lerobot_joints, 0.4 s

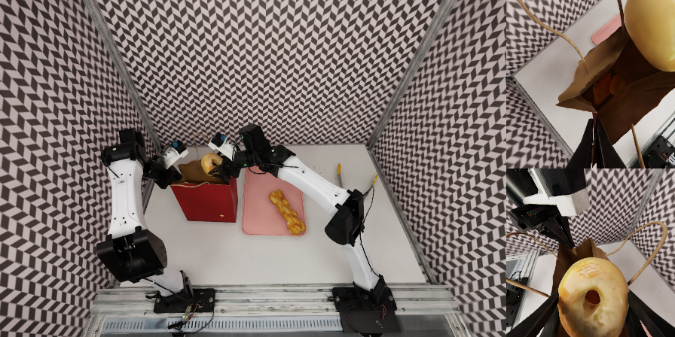R joints 46 127 130 -33 -30 -14, 362 197 293, 16 89 -43, 98 -20 -3, 76. L joints 18 89 99 -80 29 57, 333 324 270, 42 -37 -83, -69 -72 -2, 2. Camera -131 62 879, 63 1 -78, -1 -100 -1
{"right_j1.pos": 46.5, "right_j2.pos": 126.6, "right_j3.pos": 130.3, "right_j4.pos": -32.8, "right_j5.pos": -29.7, "right_j6.pos": -13.9, "right_grip.pos": 81, "left_j1.pos": 17.6, "left_j2.pos": 89.4, "left_j3.pos": 99.2, "left_j4.pos": -80.3, "left_j5.pos": 29.4, "left_j6.pos": 57.3, "left_grip.pos": 2}

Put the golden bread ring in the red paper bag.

{"right_j1.pos": 47.6, "right_j2.pos": 128.7, "right_j3.pos": 135.4, "right_j4.pos": -34.3, "right_j5.pos": -30.7, "right_j6.pos": -14.8, "right_grip.pos": 70, "left_j1.pos": 17.6, "left_j2.pos": 89.6, "left_j3.pos": 99.4, "left_j4.pos": -81.0, "left_j5.pos": 29.0, "left_j6.pos": 57.3, "left_grip.pos": 1}
